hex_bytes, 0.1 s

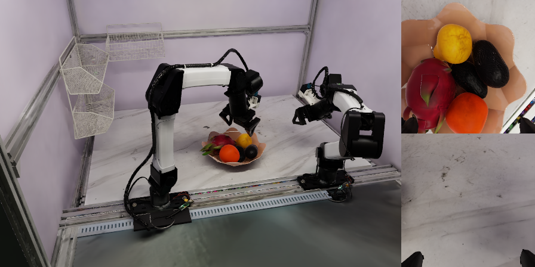R 417 591 1109, -31 71 63, 89 -1 45, 90. L 148 576 1003, 16 95 28, 71 9 -70, 92. Camera 742, 0 51 86, 100 0 0

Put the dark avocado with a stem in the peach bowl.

80080080080080080004F8037FF7FC800800800002
